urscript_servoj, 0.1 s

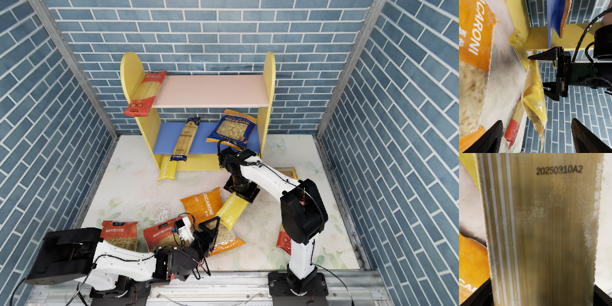R joints 34 107 87 -69 6 67, 297 -121 110, 6 -7 -100, -54 -84 3, 79. L joints -85 85 23 45 -50 -102, 159 -21 147, 82 -54 -19, 14 -13 98, 73. Camera -123 -65 881, 64 -1 -77, -1 -100 0
servoj([0.6011, 1.8675, 1.5169, -1.2036, 0.1013, 1.1636]) # right
rq_move(37) # right
servoj([-1.4812, 1.4898, 0.4095, 0.7770, -0.8769, -1.7817]) # left
rq_move(53) # left

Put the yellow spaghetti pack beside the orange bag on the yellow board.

servoj([0.5947, 1.8495, 1.5308, -1.2145, 0.1050, 1.1675]) # right
rq_move(149) # right
servoj([-1.4880, 1.4863, 0.4134, 0.7661, -0.8855, -1.7968]) # left
rq_move(49) # left
